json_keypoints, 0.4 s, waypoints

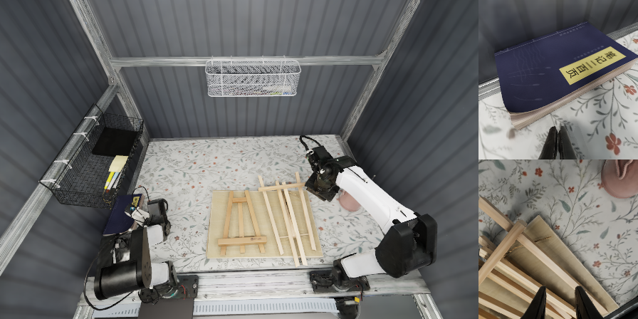R 279 -260 158, 21 -14 -97, -68 -73 -4, 28. L 235 462 31, 36 72 -60, 89 -46 -2, 0. Camera -130 55 876, 64 -1 -77, -3 -100 -1
{"right": {"points": [254.3, -243.6, 273.8, 295.4, -242.5, 158.5, 262.9, -277.5, 156.5]}, "left": {"points": [192.2, 375.6, 102.5, 244.2, 457.2, 30.9, 226.5, 466.4, 31.3]}}

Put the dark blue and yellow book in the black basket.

{"right": {"points": [284.9, -276.6, 279.7, 325.2, -318.5, 172.1, 283.6, -340.4, 175.4]}, "left": {"points": [196.0, 375.5, 106.1, 247.3, 459.6, 36.8, 229.2, 468.2, 36.7]}}
